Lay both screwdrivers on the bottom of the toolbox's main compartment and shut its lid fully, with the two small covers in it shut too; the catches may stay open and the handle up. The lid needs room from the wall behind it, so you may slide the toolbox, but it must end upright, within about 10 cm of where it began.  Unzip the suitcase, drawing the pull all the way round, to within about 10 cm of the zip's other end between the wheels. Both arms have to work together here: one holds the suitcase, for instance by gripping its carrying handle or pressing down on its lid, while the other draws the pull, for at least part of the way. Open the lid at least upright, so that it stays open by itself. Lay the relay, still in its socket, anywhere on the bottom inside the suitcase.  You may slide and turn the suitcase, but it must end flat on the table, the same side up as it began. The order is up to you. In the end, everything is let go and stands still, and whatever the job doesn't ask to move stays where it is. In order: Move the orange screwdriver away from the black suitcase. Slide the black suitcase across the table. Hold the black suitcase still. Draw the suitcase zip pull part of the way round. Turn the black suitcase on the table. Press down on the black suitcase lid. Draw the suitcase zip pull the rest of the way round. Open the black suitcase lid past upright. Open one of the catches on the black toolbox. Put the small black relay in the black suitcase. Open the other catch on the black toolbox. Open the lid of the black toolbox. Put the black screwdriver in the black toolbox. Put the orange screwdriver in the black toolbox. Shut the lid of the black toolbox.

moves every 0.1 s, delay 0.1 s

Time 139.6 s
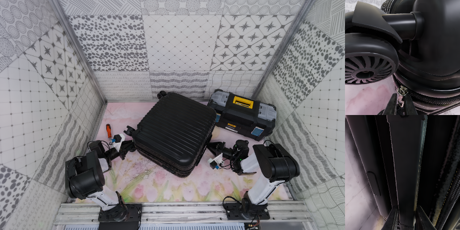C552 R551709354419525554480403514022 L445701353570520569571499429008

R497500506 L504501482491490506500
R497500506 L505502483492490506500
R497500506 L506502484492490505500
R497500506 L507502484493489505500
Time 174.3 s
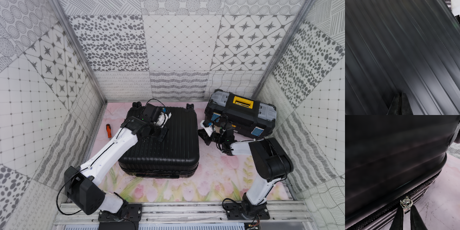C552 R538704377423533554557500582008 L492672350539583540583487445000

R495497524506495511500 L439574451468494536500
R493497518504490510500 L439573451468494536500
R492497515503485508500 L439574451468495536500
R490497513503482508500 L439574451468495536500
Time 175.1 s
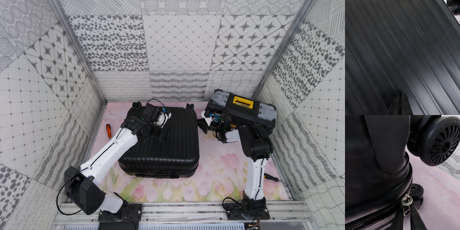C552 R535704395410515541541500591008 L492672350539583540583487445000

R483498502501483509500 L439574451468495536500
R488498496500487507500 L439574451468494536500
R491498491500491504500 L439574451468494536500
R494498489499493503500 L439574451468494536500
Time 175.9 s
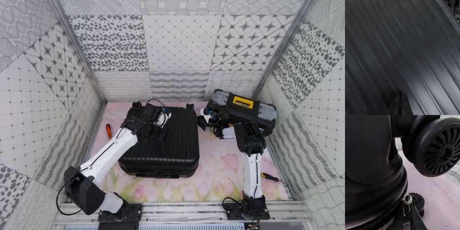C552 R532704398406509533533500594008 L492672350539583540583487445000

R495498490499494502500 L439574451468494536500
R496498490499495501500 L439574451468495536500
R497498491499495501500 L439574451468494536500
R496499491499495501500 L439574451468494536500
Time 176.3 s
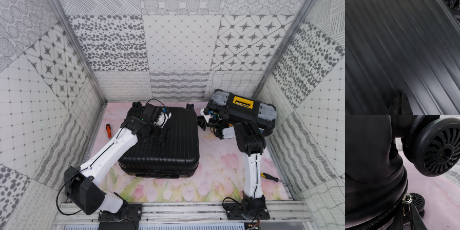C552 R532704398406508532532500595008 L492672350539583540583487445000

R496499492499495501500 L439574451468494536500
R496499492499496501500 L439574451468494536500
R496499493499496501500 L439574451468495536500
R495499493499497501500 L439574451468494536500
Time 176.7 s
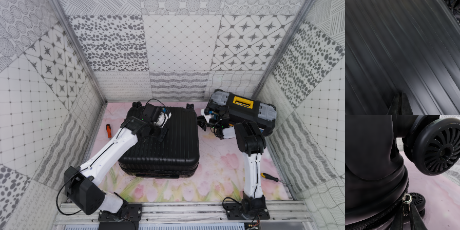C552 R533704398405508531531501595008 L492672350539583540583487445000

R495499494499497500500 L439574451467494536500
R495499494499497500500 L439574451468494536500
R495499495 L439574451468495536500
R495499495 L439574451468494536500
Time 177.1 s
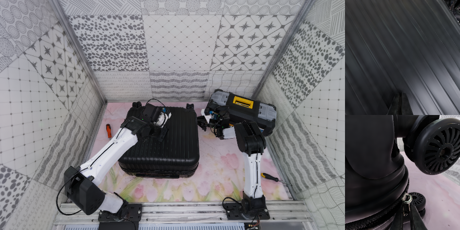C552 R533704398405508531531501595008 L492672350539583540583487445000

R495499495499497500517 L468539473482497519500
R495499495499497500517 L496504495497500502500
R495499496500498500512 L495480494498500501500
R491501495 L491461495497499503500
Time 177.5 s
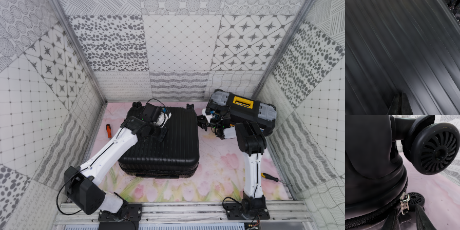C552 R534703397405506529529501596023 L492672349541584537582485444000

R501503497499505499500 L477441495499499503500
R511504498499510498500 L465429497503498502500
R520504493499516498500 L437459492503499502500
R527504493498522498500 L415492493502500502500
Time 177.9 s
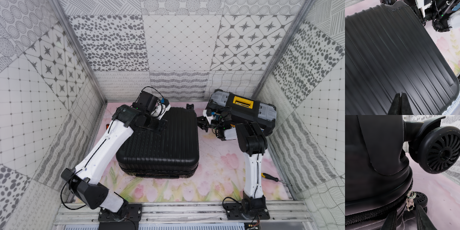C552 R535703393405506530530501595024 L488650348547580536579480442000

R528504481497524497476 L405520490503499506500
R528503473496526496476 L409523487509499508500
R530501470490522492491 L417522489511497507500
R533499474484517489500 L418521494511494506500
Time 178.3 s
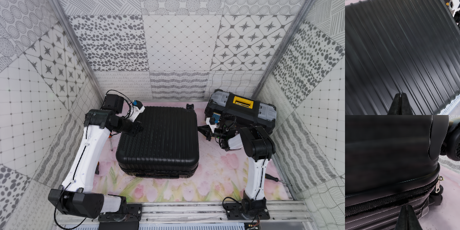C552 R538702377406508534534505594000 L462658345545582537583477449000

R531502471478512487500 L419524500508491500500
R528514461472509486500 L422529501506491495500
R520527446466506485500 L432541497505494488500
R513533436462503484500 L441552493505497483500
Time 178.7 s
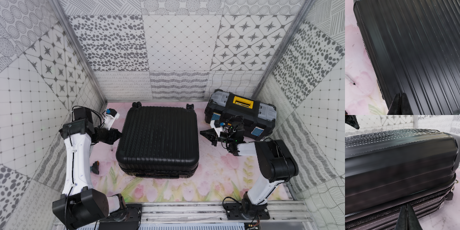C552 R541691362406515530532512594000 L436667343545577546588471462000

R507532432463501483500 L464563486504504482500
R502531429464498482500 L483565482505509483500
R503534438468499481500 L499552482506512489500
R507536450472501481500 L505539483507511494500
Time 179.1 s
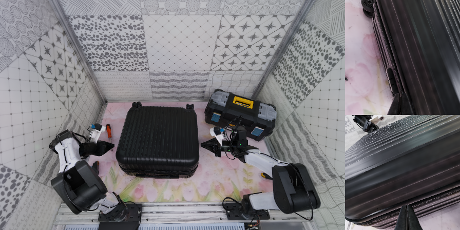C552 R538688338405528513522534591000 L426690338565561545576446464000

R512537471479505483500 L501520489507508501500
R515536487484507484500 L498510492505505504500
R516534497489508485500 L495505495503503505500
R515531502492508485500 L495505494500501505500
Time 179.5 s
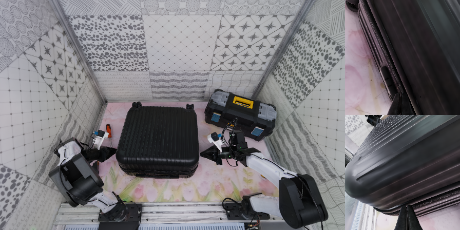C552 R537690330405532505520545587000 L428694337569556546572447456000

R515529504494508486500 L495506493498501504500
R514528506495509486500 L495506492498500504500
R514527506496508486500 L496506492497501504500
R512524506496508488500 L497505493497501503500
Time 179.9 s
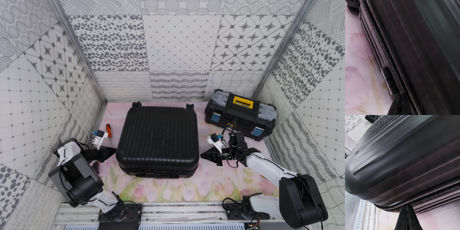C552 R538692329407536505522546586000 L427694336568556547573448455000

R510520506497507490500 L498503495497501503500
R507514505498505492500 L499502496
R505509505500504494500 L500501497
R504505504500503496500
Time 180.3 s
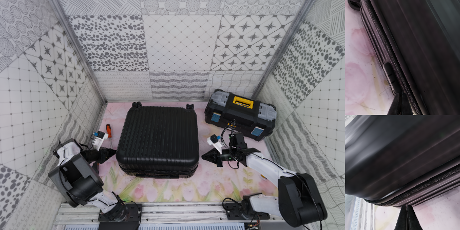C552 R540697330410543508529547583000 L426695335567559545574449456000

R502502504
R500500502
R499498501 L500498500
R499498501
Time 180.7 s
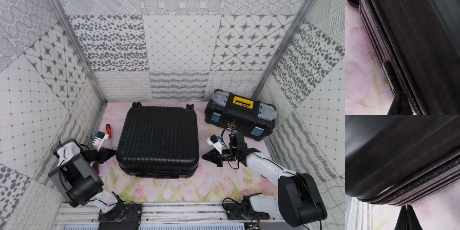C552 R541698330411545509532546583000 L426695335567559544574449456000

R499498500
R499498500 L500498501
R499497500 L500498501
R499498500
R499498500
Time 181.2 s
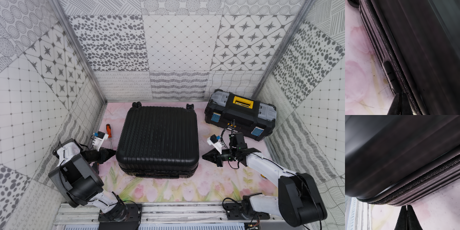C552 R541698331411545509532546583000 L426695335567560544574449456000

R499498500
R499498500
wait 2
R489497501501498501500 L510501501501499500500
R479496502 L521503501502498500500
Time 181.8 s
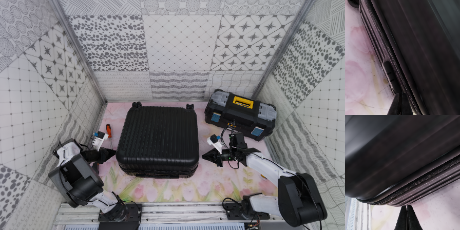C552 R541698331411545510532546583000 L426695335567560544574449457000

R475493502502496502500 L527500499501499496500
R478493503502497503500 L528496499500500492500
R483487504504496505500 L524492499498499487500
R484480502507494507500 L530489494496500482500
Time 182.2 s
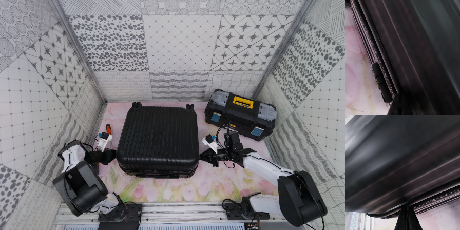C552 R534696329409542505527547584000 L432695334566560545575449458000

R480474500510491510500 L538485491495502477500
R476467498513488513500 L545481487494503473500
R477462499514489513500 L544475488495503473500
R477457499515489513500 L543470489496503473500
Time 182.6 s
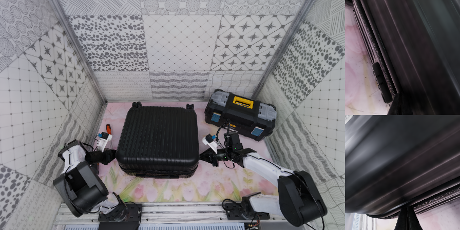C552 R534696329409542505527549583000 L432695334566560545575449459000

R478450499517489513500 L542463490497502473500
R478442499519489513500 L541455491498502473500
R478434500520490513500 L541447493500502473500
R479430501520490513500 L541442495501502473500
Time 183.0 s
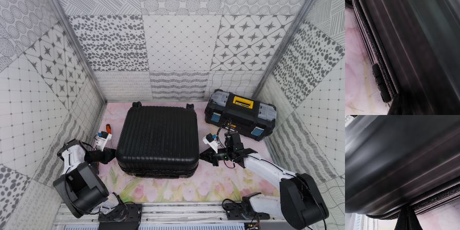C552 R534692330409541508528547583000 L432691334566560546575450458000

R479427502520490512500 L540439497503503473500
R480426503520490512500 L540437498503503472500
R481423506521491512500 L540433501505503472500
R481421508521492511500 L540431503506504472500
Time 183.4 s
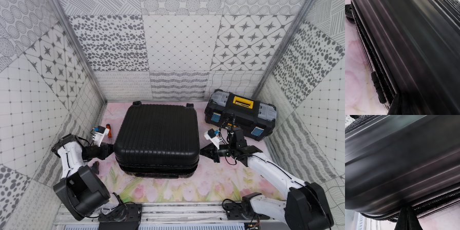C552 R534681332408539511528543586000 L431680337566557550575452455000

R482418513521493511500 L541428507507504472500
R483431510520492510500 L542441502504504472500
R484432512520493510500 L542441504504505472500
R484432518519494509500 L543439509504507473500
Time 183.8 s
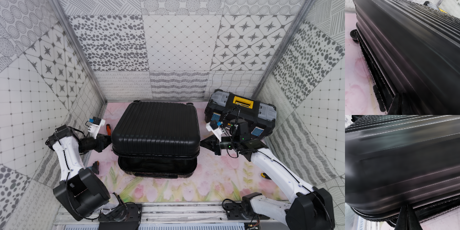C552 R533669336408536515529538588000 L431668342566552555576457451000

R484423527520495509500 L543429517507508474500
R484435520519494508500 L542441511505508473500
R483441525519494507500 L542444516505510472500
R483443530518495506500 L543443523505511472500
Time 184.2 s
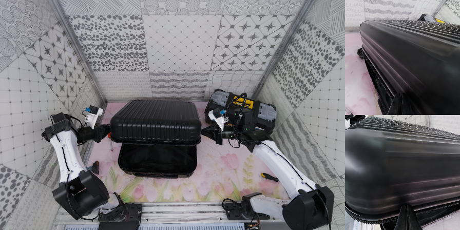C552 R533657344408533521532532589000 L431656348564548560577463447000

R483442538519496506500 L543440531508513475500
R483447538519496505500 L543444533510514477500
R482457533517495504500 L543453530508515478500
R481464533516496503500 L542459531508516480500
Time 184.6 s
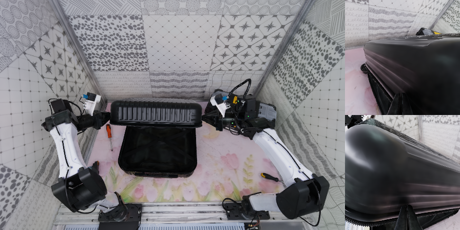C552 R534644357408529528535524590000 L432644360565541565576464446000

R481468533516496503500 L542463533508517483500
R480472533515496502500 L542467534509517485500
R480477534514496501500 L542471536509517487500
R480481535513496501500 L542476538509516488500
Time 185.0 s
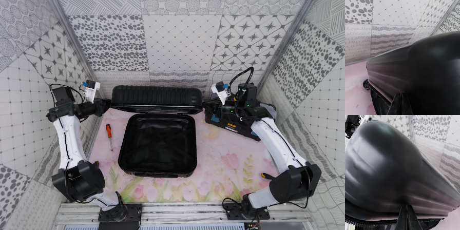C552 R534635371410525535539515591000 L432635374566532568575466443000

R479485533513496501500 L541480537509516490500
R478490533512496500500 L541485538509515492500
R478493534512496500500 L541489540508515494500
R477496531510496500500 L542493537507514495500
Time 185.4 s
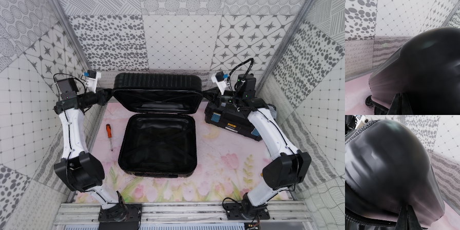C552 R535631385411521541543506590000 L433630387567524571574469441000

R476500532510496499500 L542497539507513495500
R475503532509496499500 L542501540507513496500
R475505528508496499500 L542503537506513496500
R474509528507496499500 L543507538506513497500
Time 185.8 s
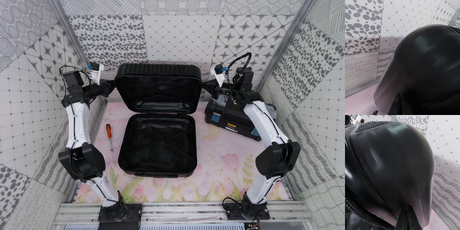C552 R535629398414517547548498588000 L433628400566519573575474439000

R472511527507495499500 L543510538506513497500
R471514529507495498500 L544513540506512497500
R470517528507494498500 L545515540506512498500
R469518524505494498500 L546517537506512498500
